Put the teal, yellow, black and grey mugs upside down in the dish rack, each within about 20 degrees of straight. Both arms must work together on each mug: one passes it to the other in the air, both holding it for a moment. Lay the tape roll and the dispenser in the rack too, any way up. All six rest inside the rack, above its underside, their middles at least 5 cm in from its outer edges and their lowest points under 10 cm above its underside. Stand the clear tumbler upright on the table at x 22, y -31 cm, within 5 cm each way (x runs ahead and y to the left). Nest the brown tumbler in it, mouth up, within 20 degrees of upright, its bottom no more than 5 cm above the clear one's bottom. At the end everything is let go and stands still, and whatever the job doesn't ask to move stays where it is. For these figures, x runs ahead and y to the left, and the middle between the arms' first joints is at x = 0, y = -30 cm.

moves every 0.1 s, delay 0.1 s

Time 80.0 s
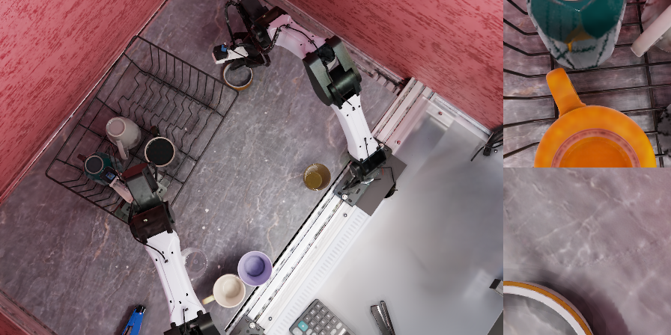C582 R488835373443579476460499592013 L430799280453583531559503581093

R501501503502500499490 L533486465493513495500
R501501503502500499490 L536494463492515493500
R500501503502500499490 L536498464492516492500
R501486503 L536499464492516492500
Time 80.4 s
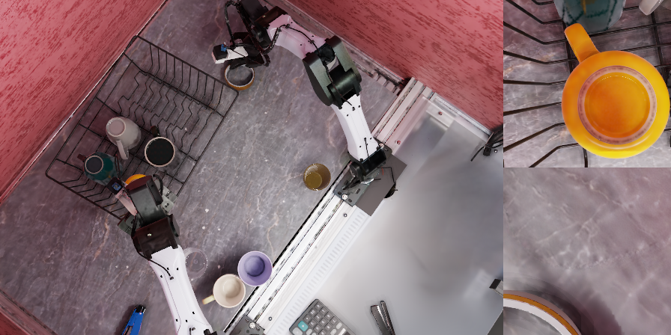C582 R488834373443578475460500592010 L436796271458586528564506576093

R502471503 L536498465493516492500
R502470504 L530496473495513494500
R501456509502502501490 L527496476496513495500
R500445513502503503490 L526497477497512495500
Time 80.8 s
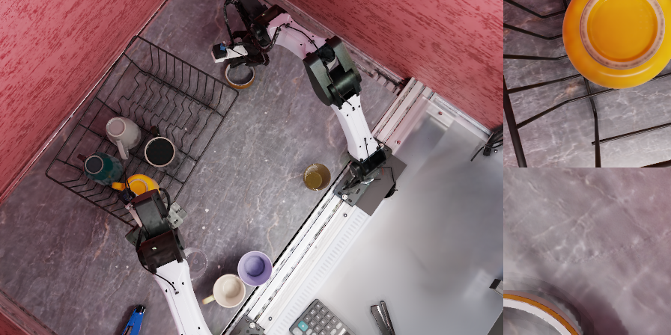C582 R488833374445580477461500592010 L442797263466590526572507569093

R501435516502505505490 L528498474496512494500
R501443512501504505490 L524496479497510495500
R502443514501507505490 L523495480498510495500
R500443517500510505490 L524497478497511495500
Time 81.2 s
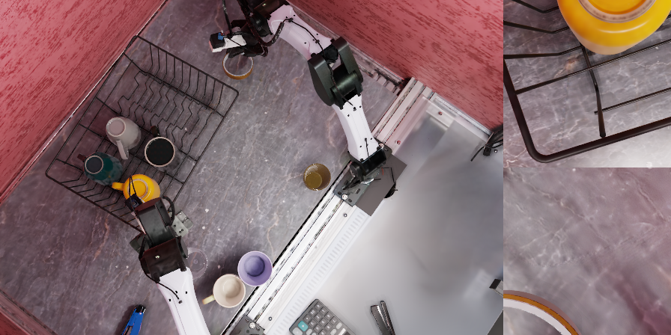C582 R487824379444580481463497593010 L446797258470592525576507565093

R497438522501513506490 L526499474496512494500
R498444518501511506490 L523497478497510495500
R493445510501512506490 L523497477497510495500
R488443503499512505490 L524498476497510495500
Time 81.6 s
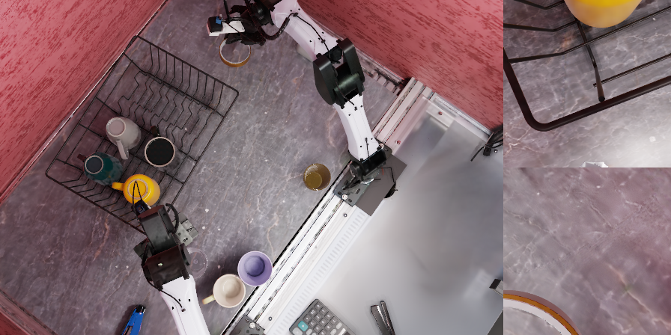C582 R486814385441580487473495596010 L449797253474593524580507560093

R481434501500514506490 L526499472496511494500
R482437500502511507490 L523498477497510495500
R477446489500510506490 L523498477497510494500
R474453482499510504490 L523500476497510494500
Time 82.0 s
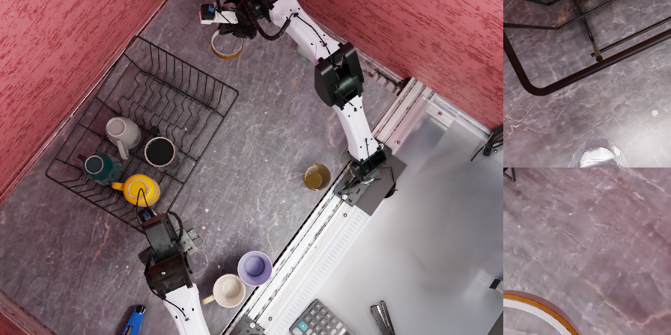C582 R482805387439579495485495599010 L453797248477595523583507555093

R467450480499511505490 L526501472496511494500
R473452483500508505490 L523500476497510494500
R474458482500509505490 L523499476497510494500
R474466481499510504490 L524501476496510494500
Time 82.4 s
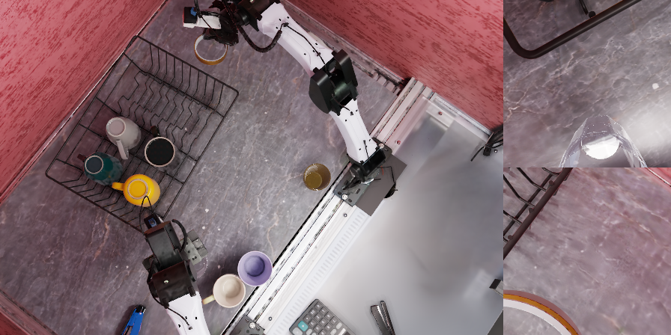C582 R472799381439579498493497600010 L456798243481596521586506550093

R469470477498511503490 L526502472495511493500
R472468482500508505490 L523501476496510494500
R469471482501508506490 L522503478497510494500
R470483483500510504491 L522507479497509494500
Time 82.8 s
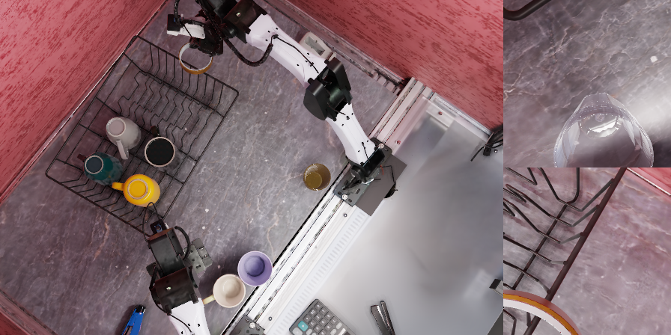C582 R463795373440580501500498600010 L459798239485597519589505545093

R466488481499511504491 L523510477497509494500
R470488486500509505491 L520507481498508494500
R468492486500509505491 L516508487499507495500
R467496488501510505491 L513510492500506496500
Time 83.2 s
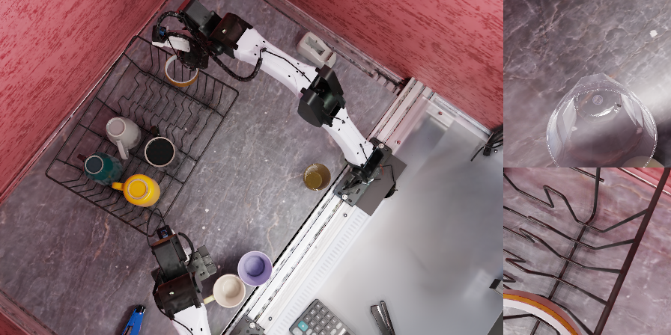C582 R455796365442581505508500600010 L462801235488598517591504541093

R462499486501512505491 L511514494500505496500
R467495489501509506491 L510511496501505497500
R467497489502509507491 L510505498502504497500
R469498492502511507491 L509501498502504497500
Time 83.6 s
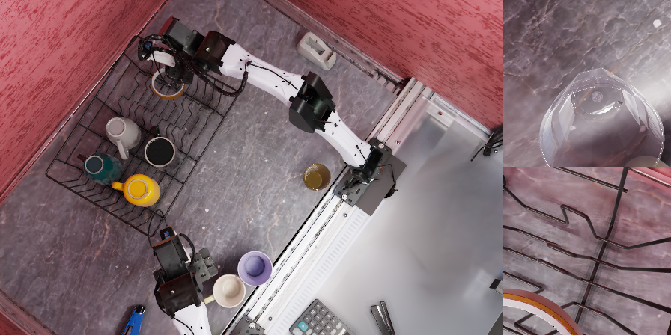C582 R447802358444583509516500599009 L463805234489598515591504540093

R468500492503511507491 L510500497501504497500
R470502492502510506491 L510500496501504497500
R475503495502507507491 L510500496501504497500
R481498502502506508491 L510500496501504497500
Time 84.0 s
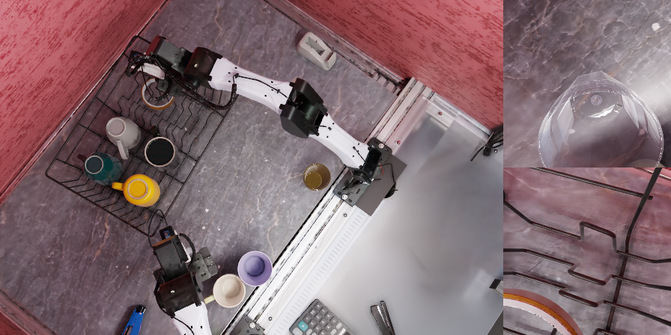C582 R441808354446583515524499597009 L463805234489598516592503540093

R485495507502504508491 L507499497501503498500
R488496506502503507491 L505499498
R489497505501502507491 L503500498
R491500503501502506491 L502501498
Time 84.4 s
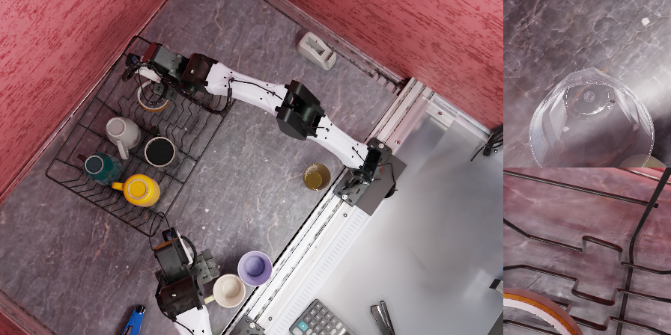C582 R438811354445582518528498596009 L464805233491598518593501538093

R490498502501501505491 L501501498
R490498501501501505491 L500501498
R492502499501500504491
R493502499500500504491
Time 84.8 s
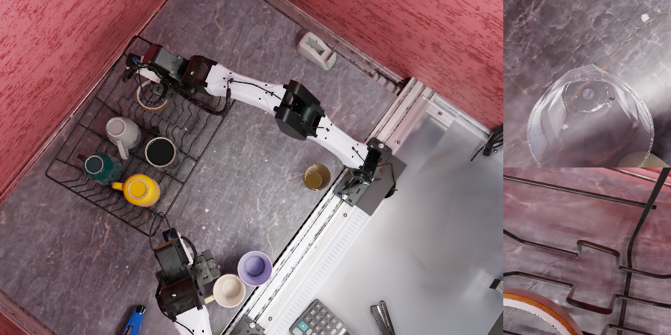C582 R437812355444580520530498595009 L465805233492598517593501538093

R495502499
R497502498
R498502497
R498502497
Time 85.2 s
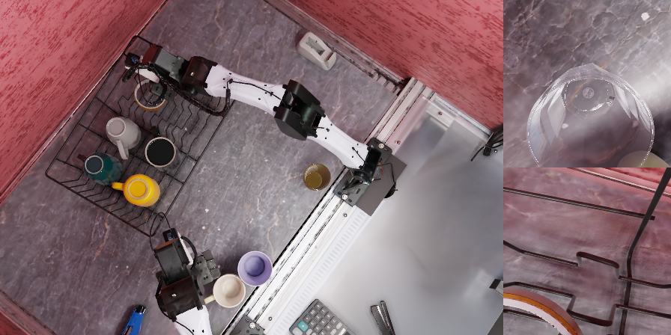C582 R436812355442579521531498595009 L465805233492598517593501537093

R498502497
R498502497
R499502497
R499502497
R500503497
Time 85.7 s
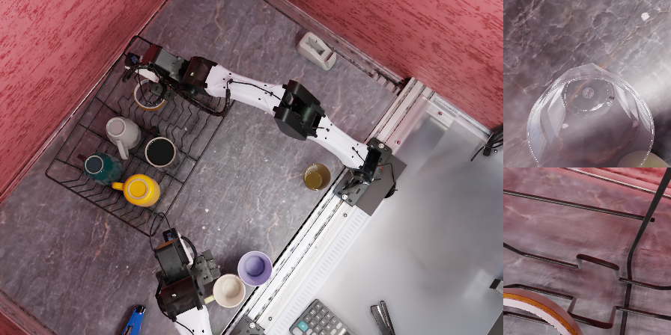C582 R435812355441578521531498595009 L465805233492598517593501537093

R500503497
R500503498
R501502498500499499515 L500511502
R501503498500499499515 L499523504
